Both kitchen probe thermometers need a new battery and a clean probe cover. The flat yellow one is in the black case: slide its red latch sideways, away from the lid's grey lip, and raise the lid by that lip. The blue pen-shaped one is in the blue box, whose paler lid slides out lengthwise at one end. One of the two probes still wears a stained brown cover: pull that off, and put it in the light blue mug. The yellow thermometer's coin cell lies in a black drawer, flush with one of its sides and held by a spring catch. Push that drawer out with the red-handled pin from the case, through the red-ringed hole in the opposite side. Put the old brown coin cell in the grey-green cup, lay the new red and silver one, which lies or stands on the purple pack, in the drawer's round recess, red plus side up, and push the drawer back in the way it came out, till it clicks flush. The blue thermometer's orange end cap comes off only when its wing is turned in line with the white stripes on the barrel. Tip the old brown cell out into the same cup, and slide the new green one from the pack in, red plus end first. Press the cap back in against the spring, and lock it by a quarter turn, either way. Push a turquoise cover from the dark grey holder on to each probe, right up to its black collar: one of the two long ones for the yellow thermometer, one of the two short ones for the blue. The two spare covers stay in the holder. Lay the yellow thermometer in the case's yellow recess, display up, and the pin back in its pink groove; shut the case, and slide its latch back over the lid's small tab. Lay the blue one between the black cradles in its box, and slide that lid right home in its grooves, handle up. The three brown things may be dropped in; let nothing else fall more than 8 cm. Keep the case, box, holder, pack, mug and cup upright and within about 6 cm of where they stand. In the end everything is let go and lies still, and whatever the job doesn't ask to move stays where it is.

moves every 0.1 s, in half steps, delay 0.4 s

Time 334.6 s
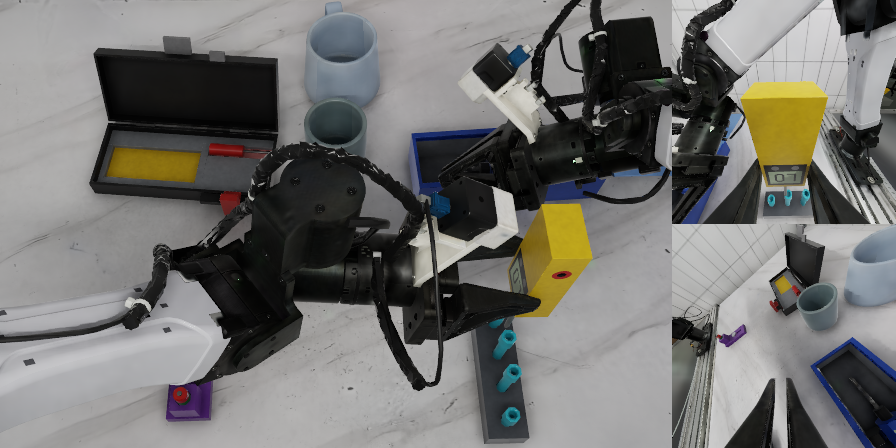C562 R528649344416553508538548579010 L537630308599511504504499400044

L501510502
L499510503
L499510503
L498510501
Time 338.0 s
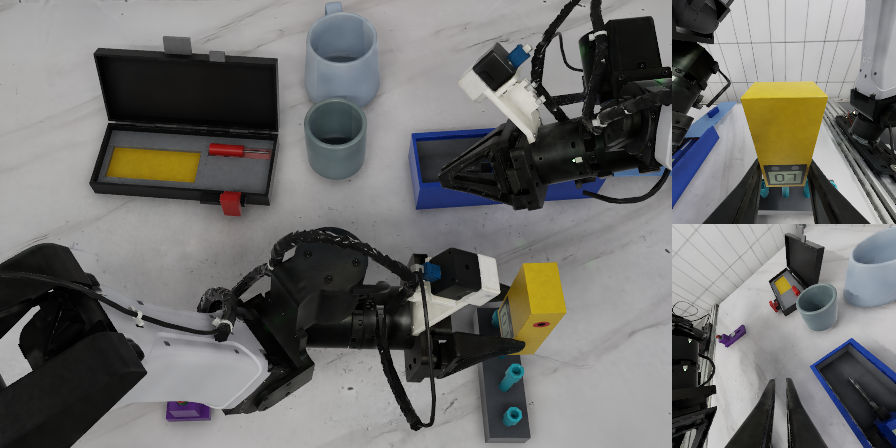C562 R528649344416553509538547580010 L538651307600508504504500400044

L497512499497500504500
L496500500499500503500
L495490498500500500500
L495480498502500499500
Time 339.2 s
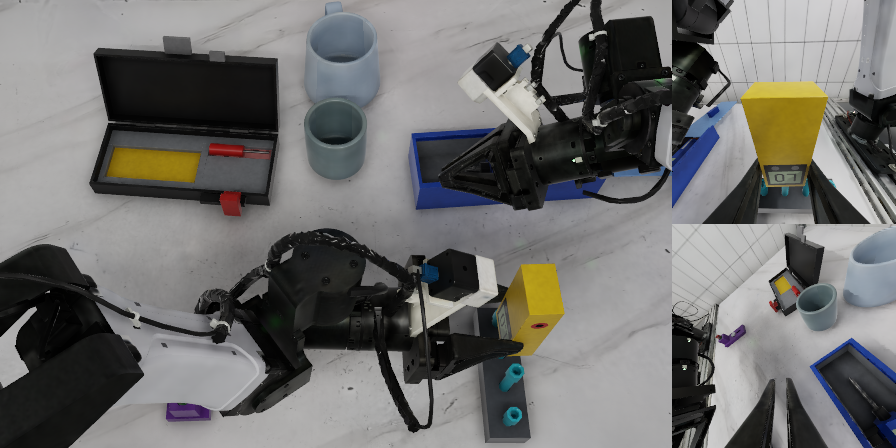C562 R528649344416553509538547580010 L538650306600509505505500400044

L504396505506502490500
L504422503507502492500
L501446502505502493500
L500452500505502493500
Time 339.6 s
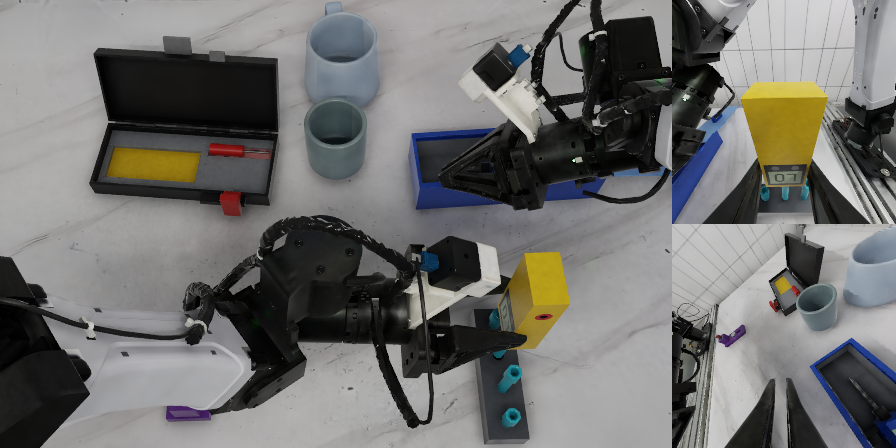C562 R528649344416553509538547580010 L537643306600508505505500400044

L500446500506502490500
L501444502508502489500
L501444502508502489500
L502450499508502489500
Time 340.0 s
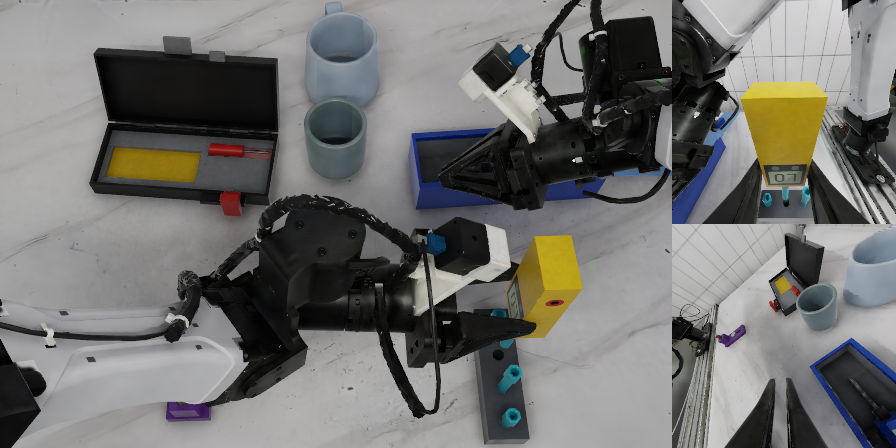C562 R528649344416553509538547580010 L537638306599509505505500400044

L502470499505500493500
L500494500
L501506502
L501506502
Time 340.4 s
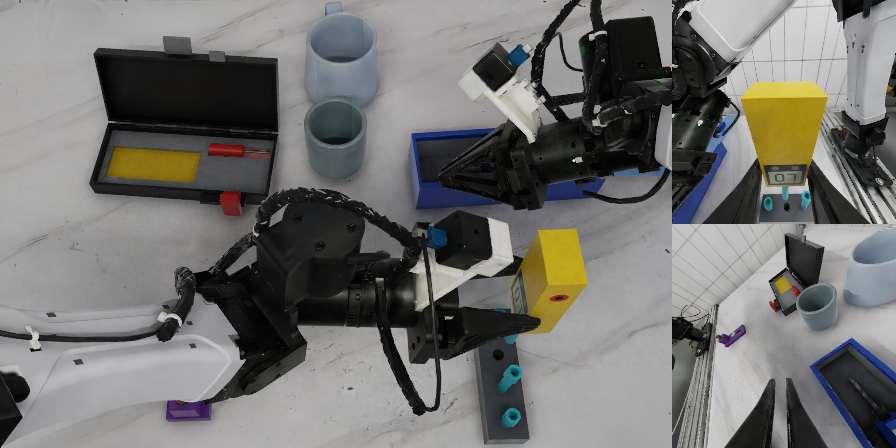C562 R528649344416553509538547580010 L538635306600507504504501400044

L501506502
L499506503
L499506503
L501508502
L501508502
L499510503
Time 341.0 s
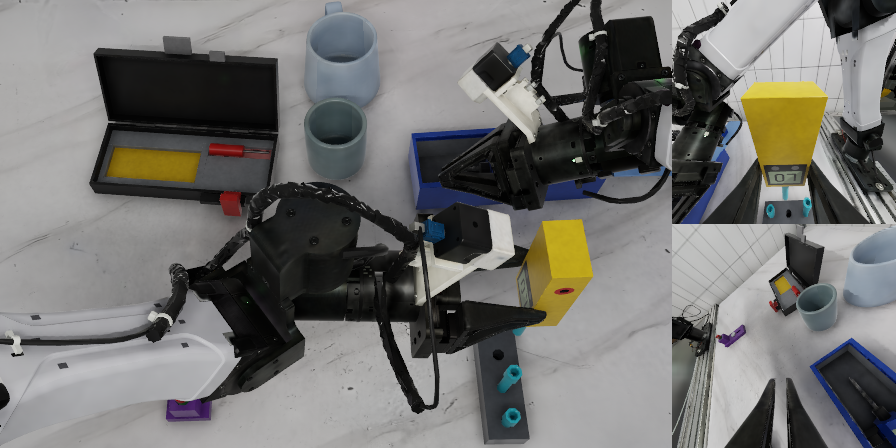C562 R528649344416553509538547580010 L538630306600504504504504400044

L499510503
L500510500
L500510500
L500510500
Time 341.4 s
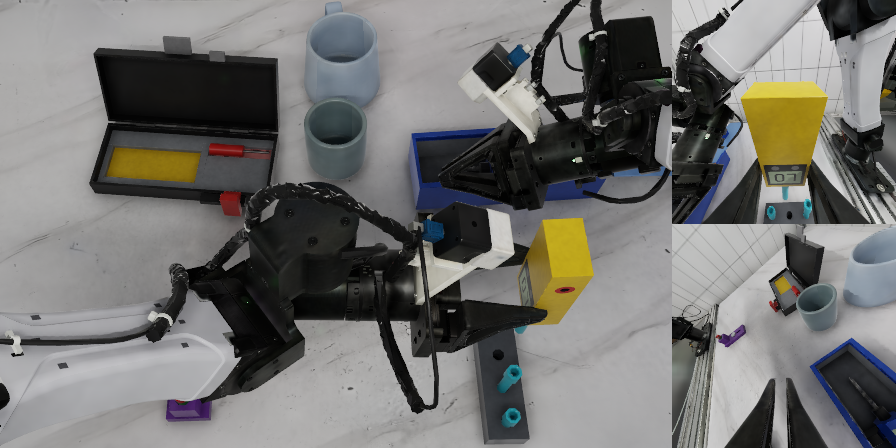C562 R528649344416553509538547580010 L538630307600503504504504400044

L500510500
L500510500
L500510500
L500508500
L499504498
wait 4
L497478499501504506500
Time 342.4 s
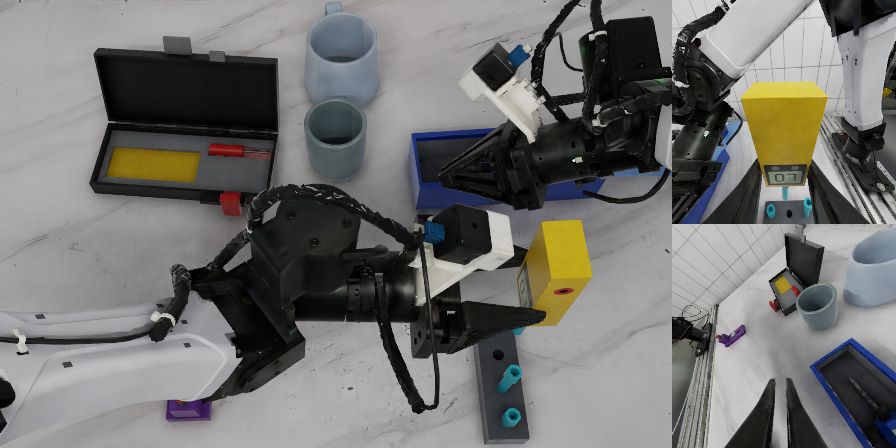C562 R528649344416553509538547580010 L538631307600504504504504400044

L495458498501506511500
L486464502509512523500
L475462508519520526500
L465480515525526530500
L458510514524528537500
L455530504523530542500
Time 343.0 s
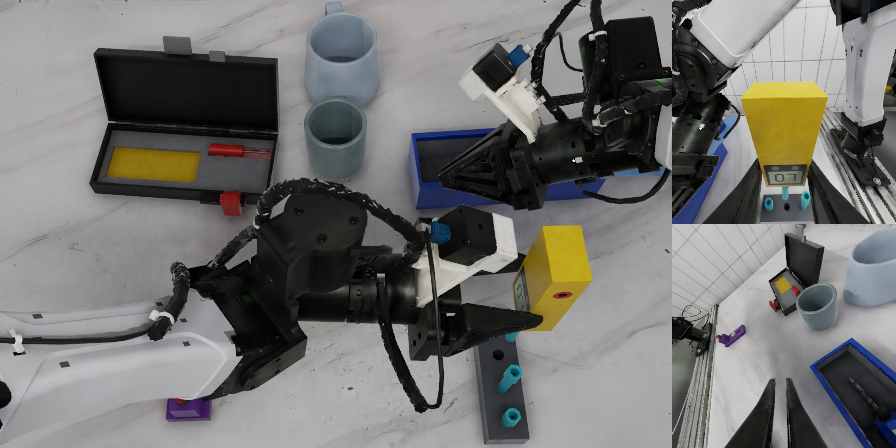C562 R528649344416553509538547580010 L538633306599510504503502400044

L454538497522532545500
L454540497520534546500
L453546500518534547500
L452556501514534549500
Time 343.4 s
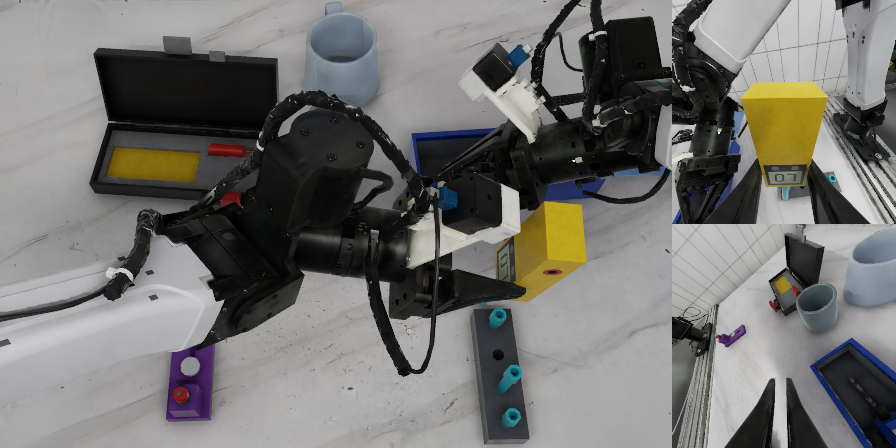C562 R528649344416553509538547580010 L534630313597524499495514401044

L448560498513532549500
L445558500514532549500
L443554501514530549500
L442550504514530549500
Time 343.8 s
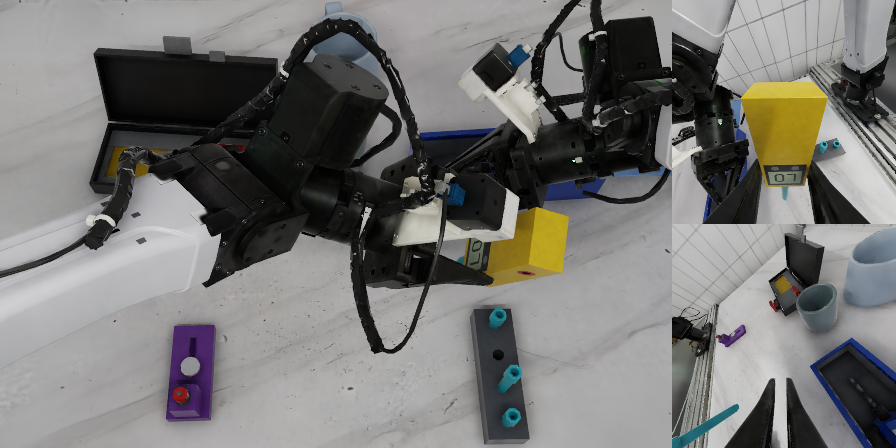C562 R528649344416553509538547580010 L529632317590543492480525405044

L442548504514528549500
L441548502513528549500
L439548503513528551500
L437546503513526551500
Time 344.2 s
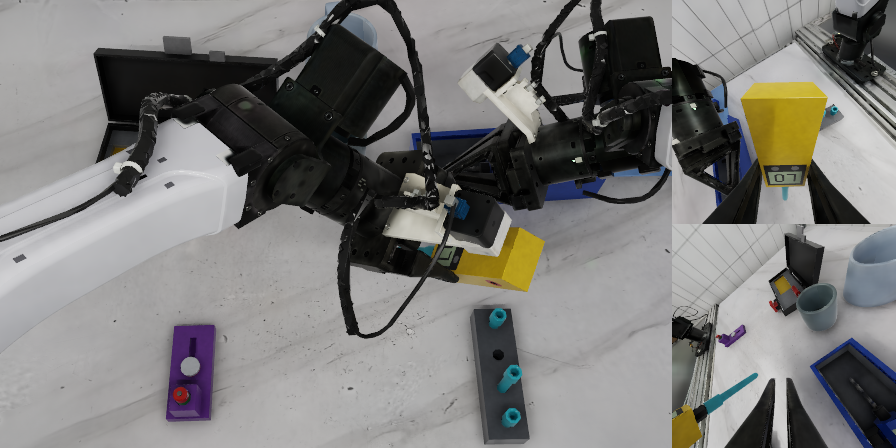C562 R528649344416553509538547580010 L525638321579560488464529411044

L436546502512526552500
L436544500511526550500
L438542501511526550500
L438542501512526552500
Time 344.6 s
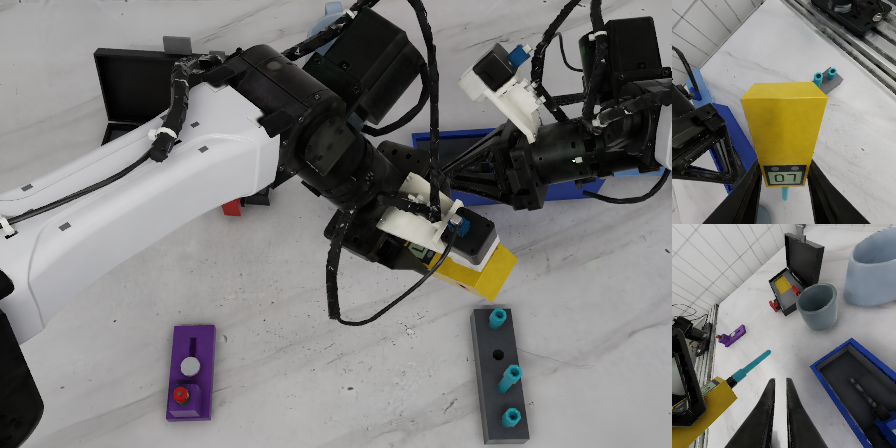C562 R528649344416553509538547580010 L520644326561579489446531421044

L440540500512526552500
L441540497512526552500
L441540497510526553500
L440538500512526552500
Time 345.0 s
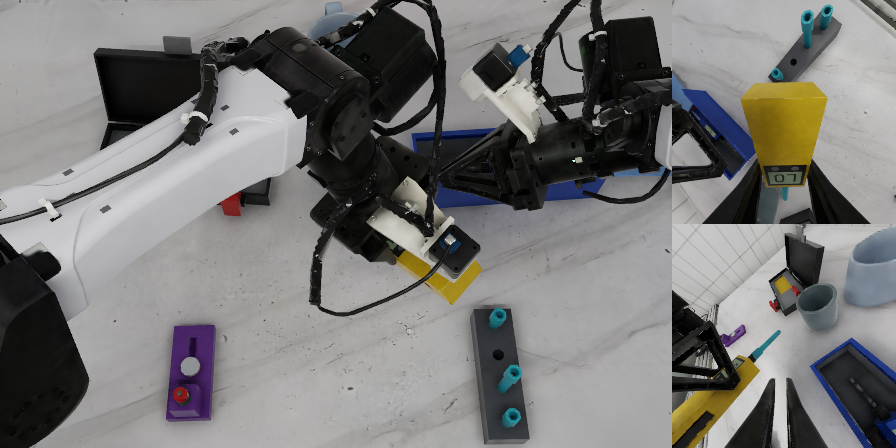C562 R528649344416553509538547580010 L514649332542591495433527431044

L442538504513524554500
L446544499510522548500
L452546497507520543500
L460538490503514534500
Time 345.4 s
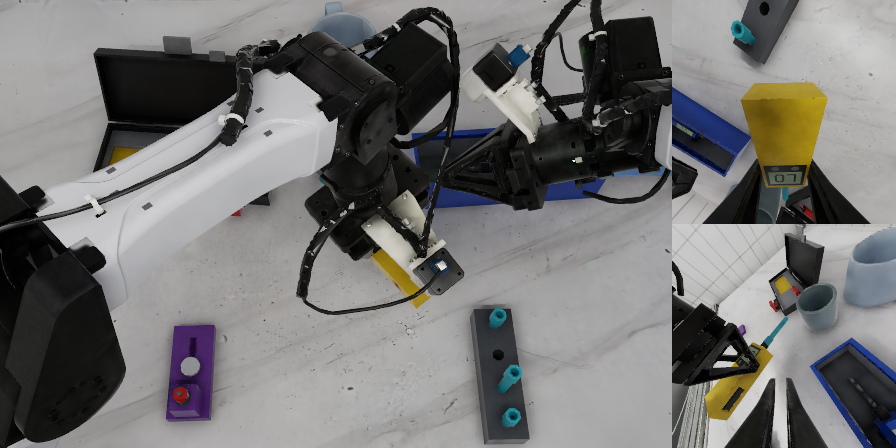C562 R528649344416553509538547580010 L510654335524597501422520440044

L465538483497510526500
L472540478492506520500
L474540475489504514500
L478538473486504513500
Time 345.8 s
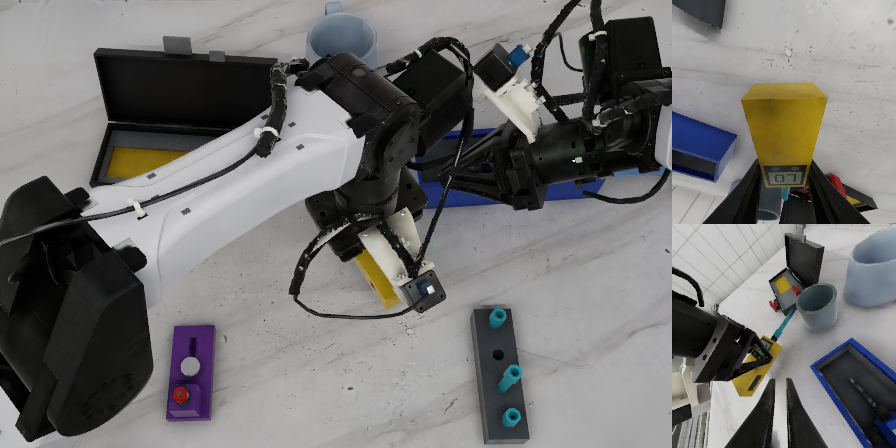C562 R528649344416553509538547580010 L507660339505599511414510451044

L478532473486504513500
L478528473488502512500
L476528469486502513500
L474530468485502516500
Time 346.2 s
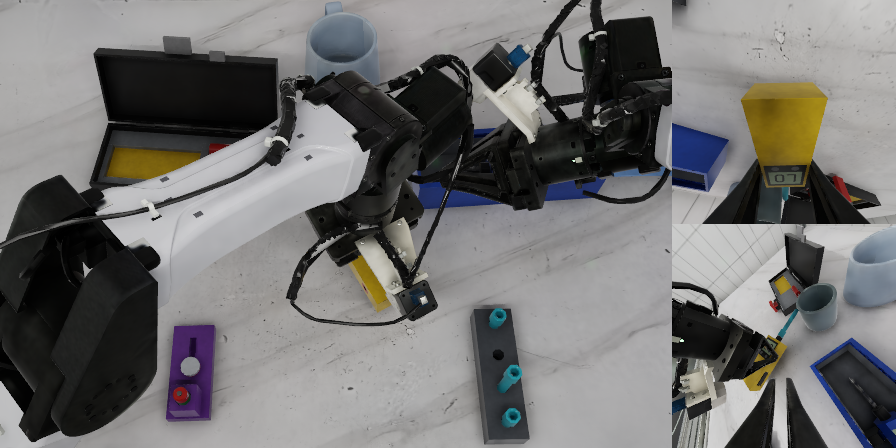C562 R528649344416553509538547580010 L506664340502599514412508452044

L475524470486502513500
L475522470486502513500
L474518468485502514500
L474512468486502513500
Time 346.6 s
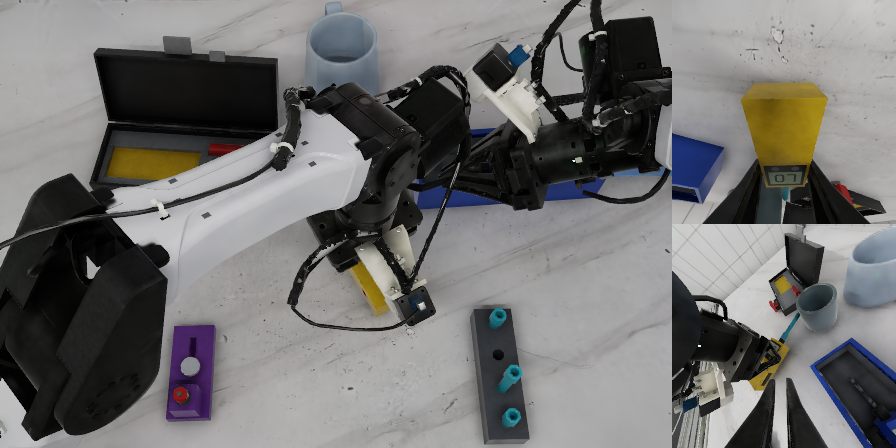C562 R528649344416553509538547580010 L506667340502599514412508453044

L475510470486502513500
L475512470486502513500
L475510470486502513500
L478508473488502512500
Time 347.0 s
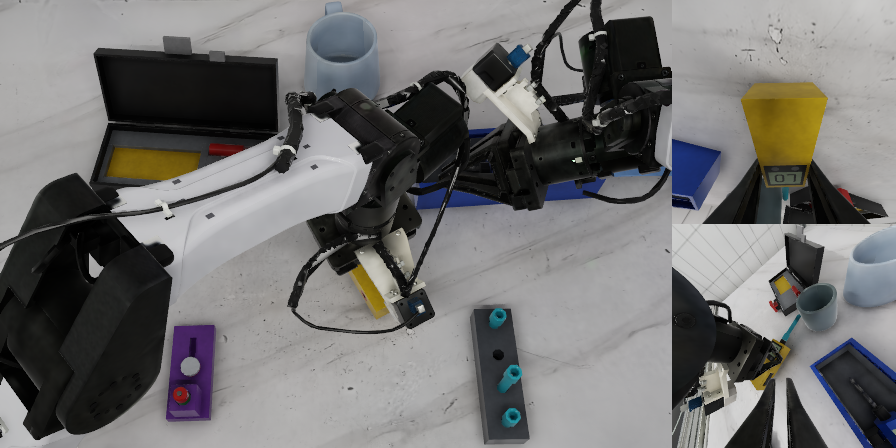C562 R528649344416553509538547580010 L506668340502599514412508453044

L482506477489502510500
L488504484493502508500
L494500492
hold
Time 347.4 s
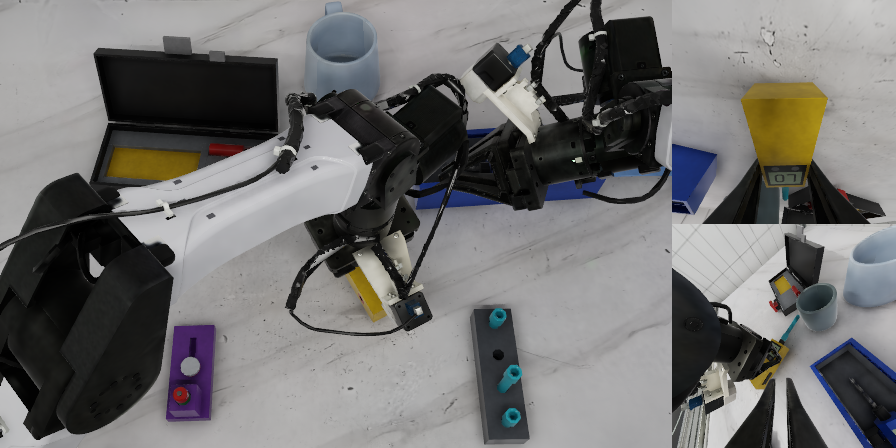C562 R528649344416553509538547580010 L504669339500599512412505453044

hold
hold
L504498503
L504498503
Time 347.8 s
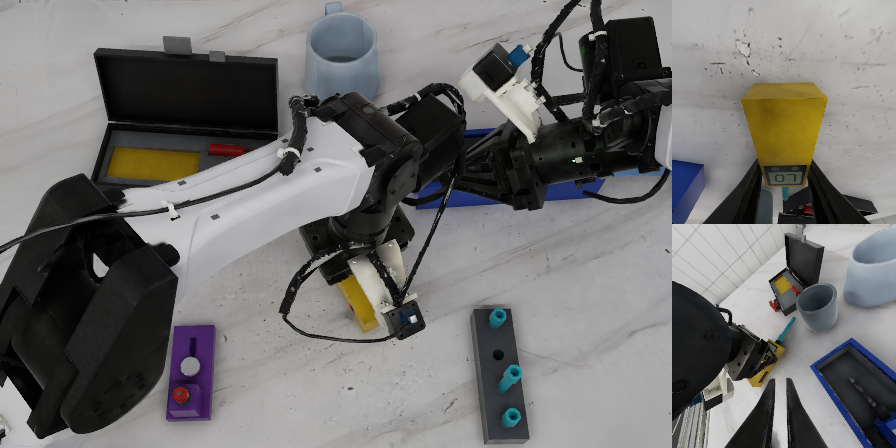C562 R528649344416553509538547580010 L503670336496600508412500453044

L504498503
L504498503
L504498503
L504498503
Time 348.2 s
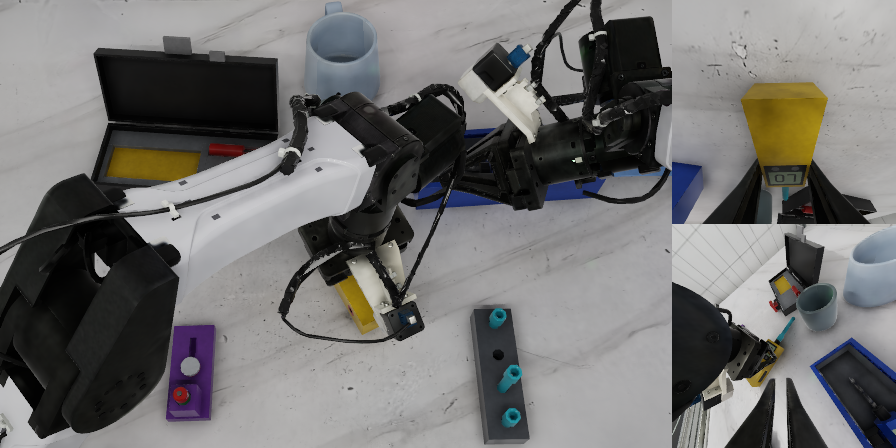C562 R528649344416553509538547580010 L502670336495600507411499454044

L502498504
L502498504
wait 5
L501500502501500497521
L501500502501500497521
L501500502501500497513
hold
L496500497
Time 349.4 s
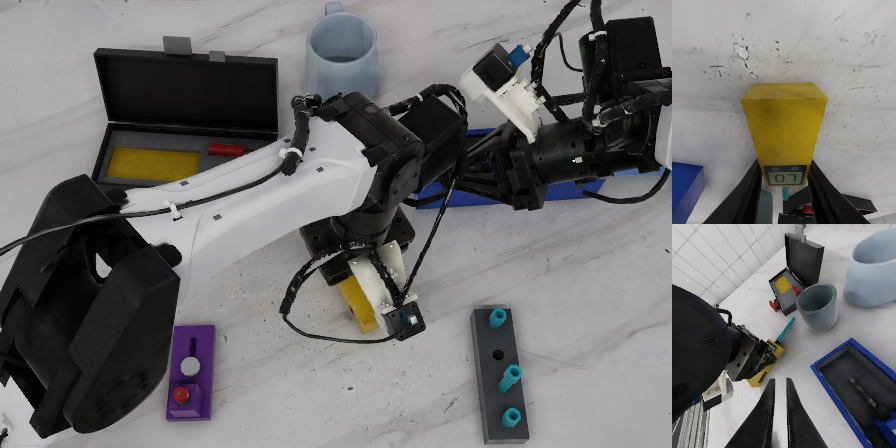C562 R528649344416553509538547580010 L503670336495600508411499454048

L496500495
L493500495
L493498495498500501500
L496470495
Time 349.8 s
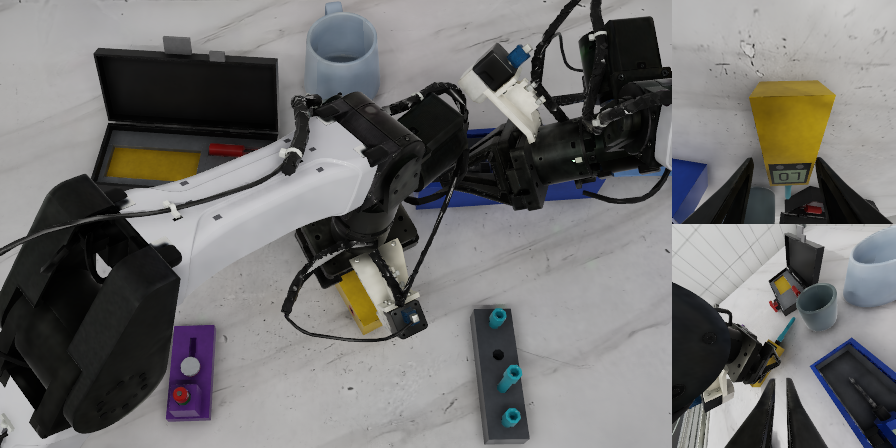C562 R528649344416553509538547580010 L503670337496600509411501454064

L498442496
L502422499
L504408503503498496500
L503426501
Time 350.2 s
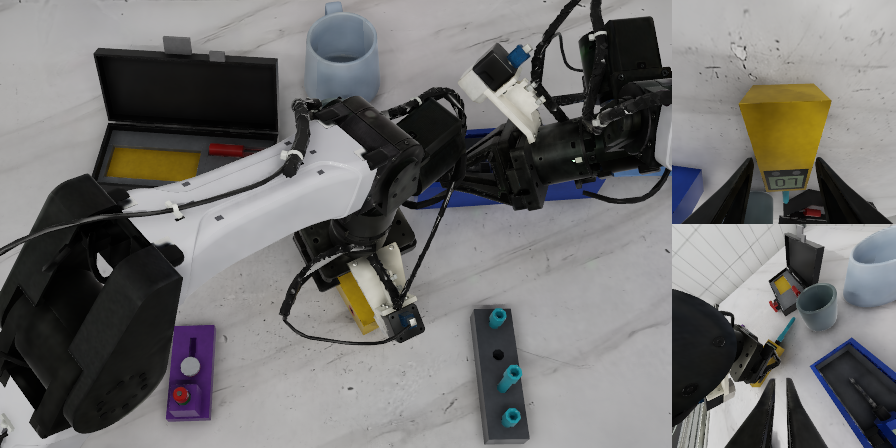C562 R528649344416553509538547580010 L503671336495600508411499454064

L498452496501498497500
L481468507495486489495
L467472525490476480495
L453466540486464471491
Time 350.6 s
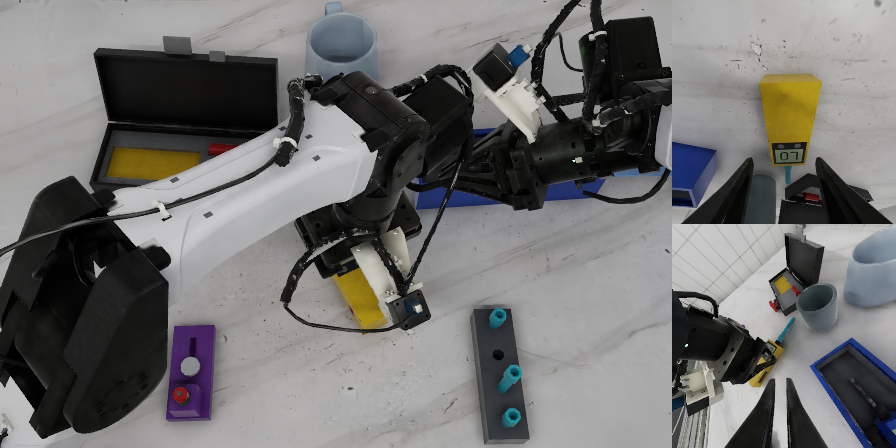C562 R528649344416553509538547580010 L504663337496600509411501454064

L444464554484458468493
L448466554485456465490
L458468547485458465494
L466468545486458462492
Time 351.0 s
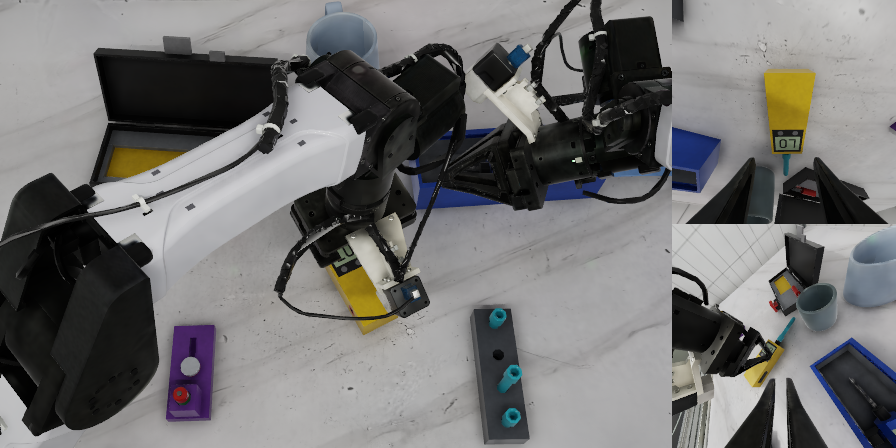C562 R528649344416553509538547580010 L501660339500600506414503450058

L468466549486458462494
L469468555487458460493
R502500499 L468472558487458460500
R487512477492494497500 L467490556485458460495
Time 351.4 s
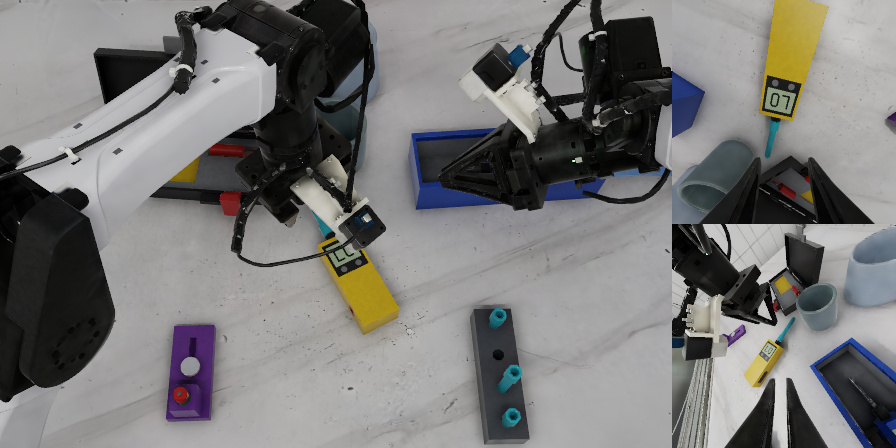C562 R528649344416553509538547580010 L489659348511599500426508433048

R473522458485488496500 L467504556484458461500
R462534439478482495500 L471516556483460464500
R451542426475478494500 L473526555484462466500
R460540435478480495500 L485524543486470471500
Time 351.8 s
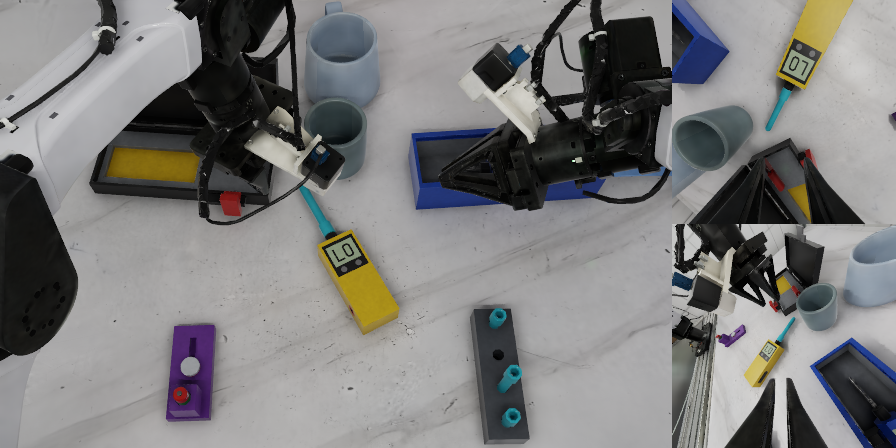C562 R528649344416553508538547579010 L478656357529596498446515417039

R464542439478482495500 L488522539487472473495
R470538448480484496500 L490518536488474475495
R471536449483486497500 L490520536488476475500
R474532455483486497500 L488518535490478478500
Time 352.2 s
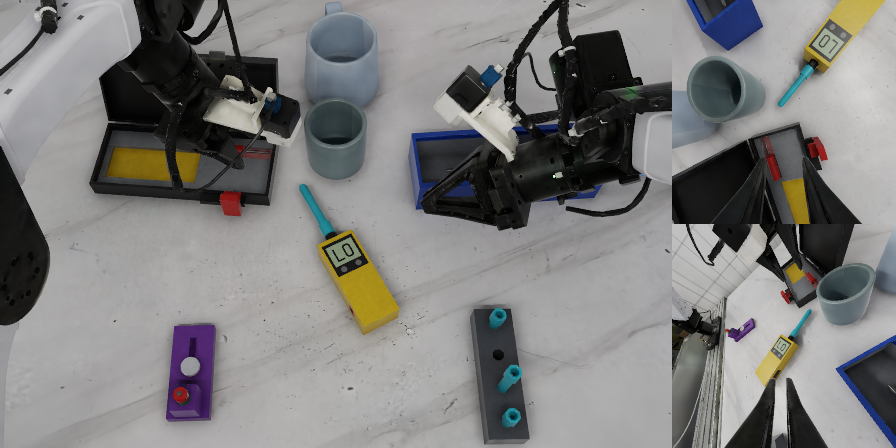C562 R522652337416555497533553578010 L469658364543590499466516407036

R477528462486488498500 L491514531490480480500
R482522471488490499500 L494512529491482482500
R484518476491492500500 L497512526492484484500
R487514477491492500500 L496512524493486486500
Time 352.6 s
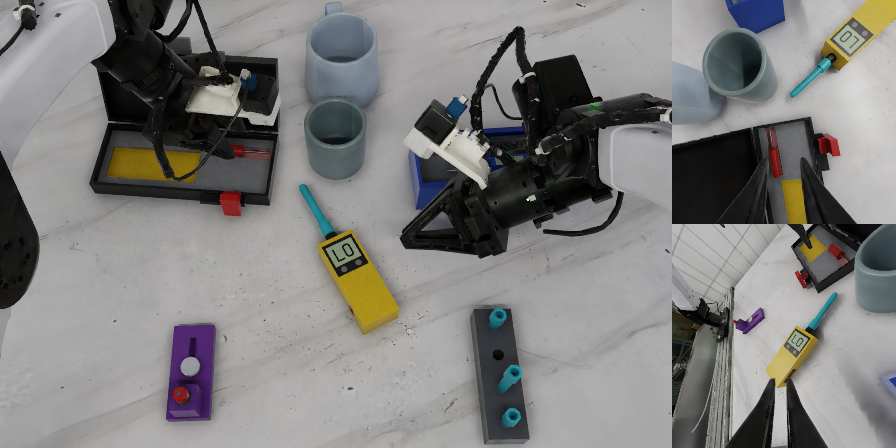C562 R518656330418556488528559576010 L465661368551586500477514404032

R487516477491492500500 L494514520493486486500
R487518477491492500500 L494514520493486486500
R487516477491492500500 L494514520494488487500
R490512483494494501500 L496516515493490490500
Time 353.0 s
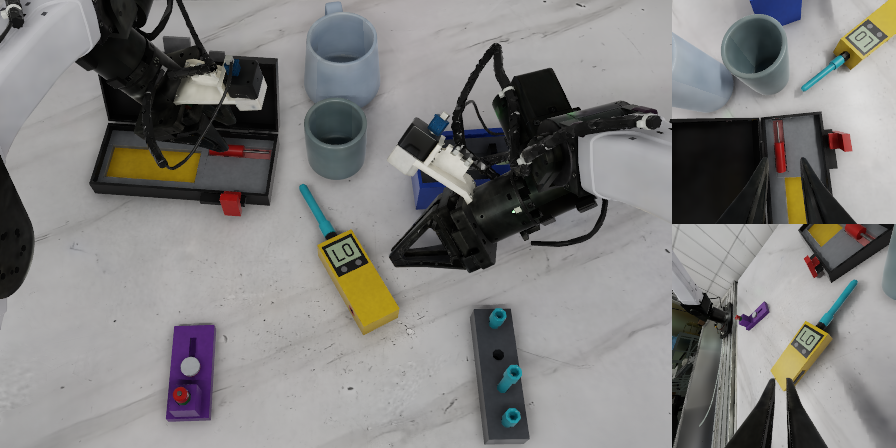C562 R515658326419556481526562574010 L462663371556583502486512402032

R493510486494496501500 L501516511495494494500
R495510489494496501500 L503512510495496494500
R496510491494496501500 L505508511497496493500
R496508491494496501500 L504508509497496493500
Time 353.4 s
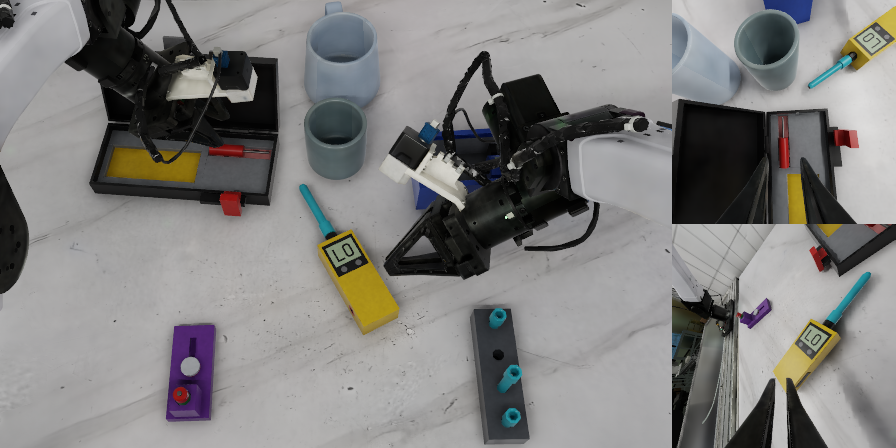C562 R513660324420556478525563573010 L460663373559581504491512401032

R496508491 L504510505495496494500
R495502494 L504510505495496494500
R495498498 L503510505496496495500
R496494500 L500506504
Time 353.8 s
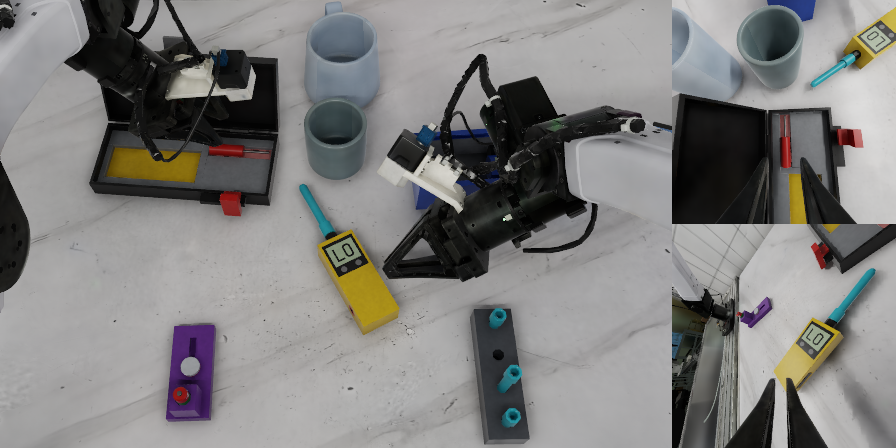C562 R513660323420556477525564573010 L460664373559581504491512401032

R497494504
R497496504 L502496504
hold
hold
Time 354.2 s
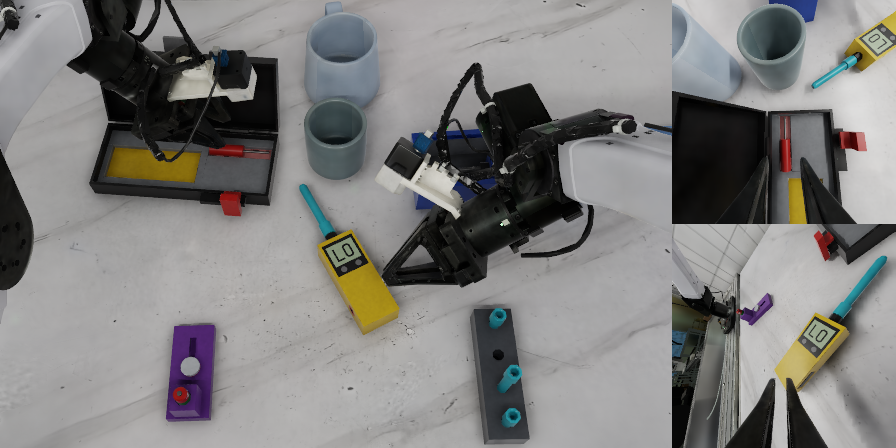C562 R513662322421556475524566571010 L460666373560580503493510401032

hold
hold
L501516502502502499495
L501528502502502499495
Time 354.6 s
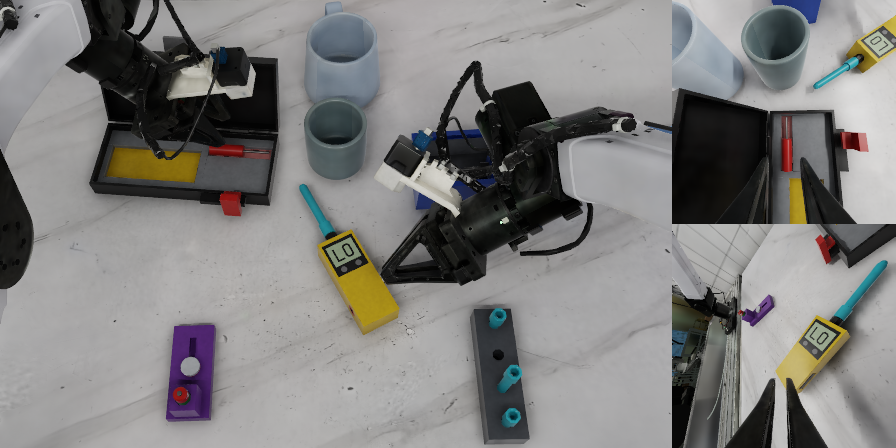C562 R513661322421555475523566572010 L460665374561579504494509401032

L503534501
L500542496
L499540494
L498536492
L498532492
L499532494
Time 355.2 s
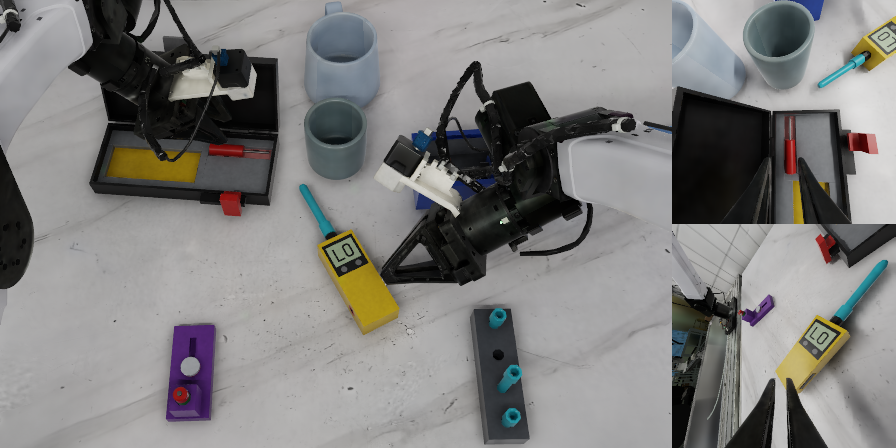C562 R513661322421555475523566572010 L460667375561579505494511401027

L499532494497502499500
L498528492
L499524489
L497518488
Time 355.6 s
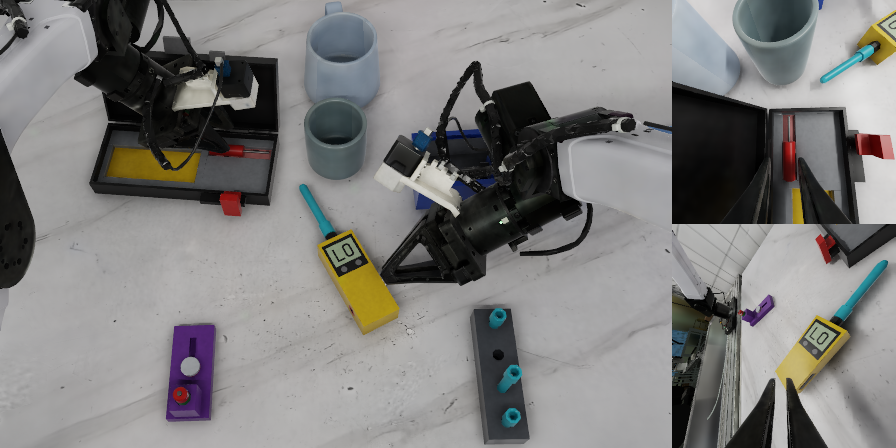C562 R513661322421555475523566572010 L460671375561579505494511401027

L497516488
L497518488
L497518488496502502495
L497516488495502503495
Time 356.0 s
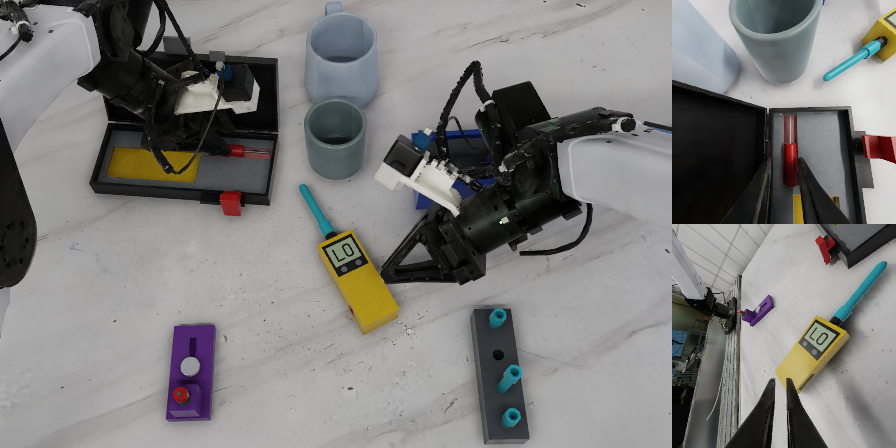C562 R513661322420555475523566572010 L460672375562578505494511401027

L496516487495502504490
L496516487495502507490
L495516489496502506490
L494510496499500507493
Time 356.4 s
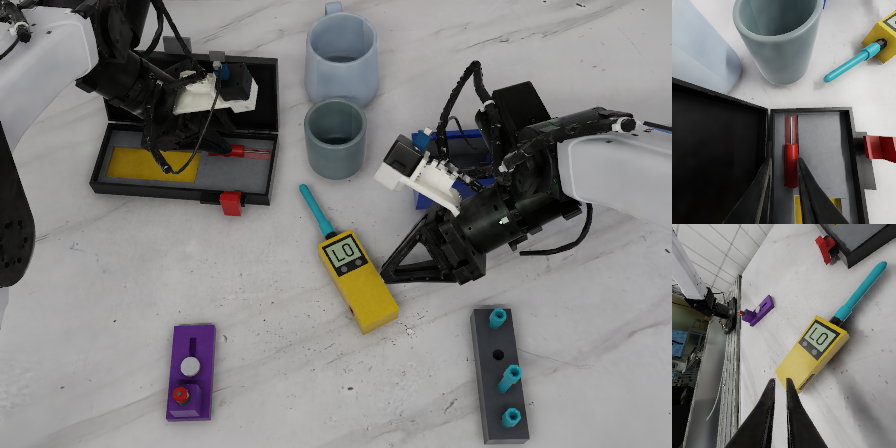C562 R513661322420555475523566572010 L461672376564577506494512401024

L493508499501500506494
L493508499500500504494
L495510498498500505495
L495512498498500505495
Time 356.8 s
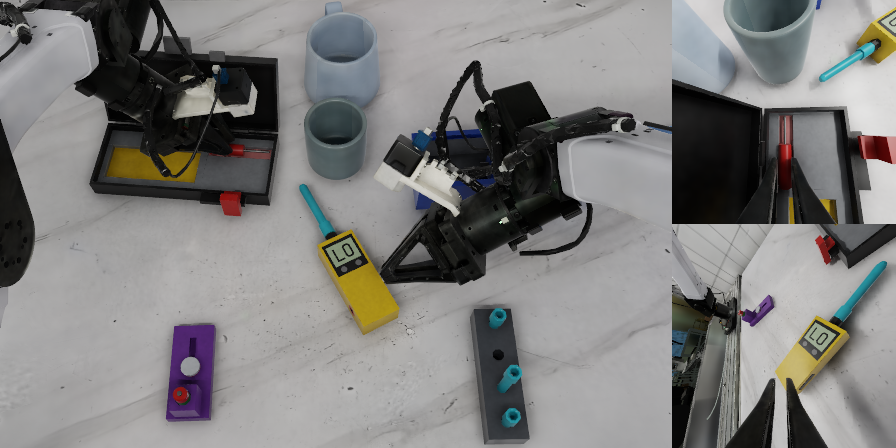C562 R513661322420555475523566572010 L461673374564577504494510401012

L494514501499500507500
L494514501499500507500
L494514501499500507500
L494514501499500507505
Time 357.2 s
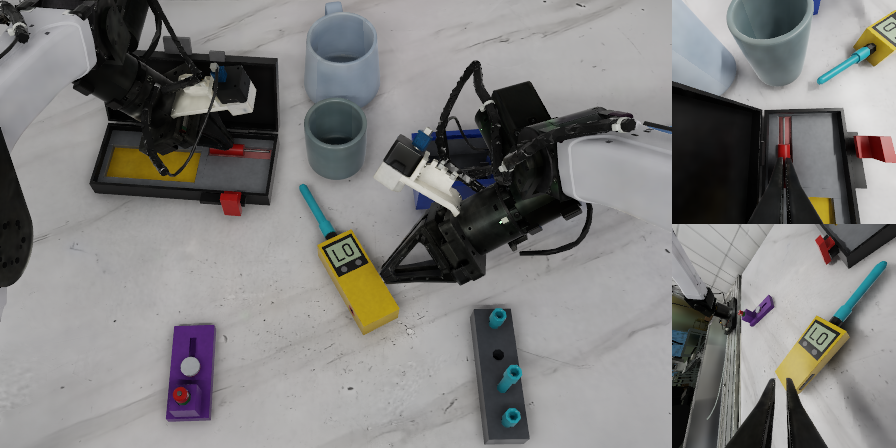C562 R513661322420555475523566572010 L461673374565576503494510401001

L494514501501500506500
L494514501501500506500
L494514501499498507500
L494514501499498507500
L494514501499500507500
L494514501499500507500
L494514501499498507500
L494514501499498507526
L494514501499498507526
L494514501499498507516
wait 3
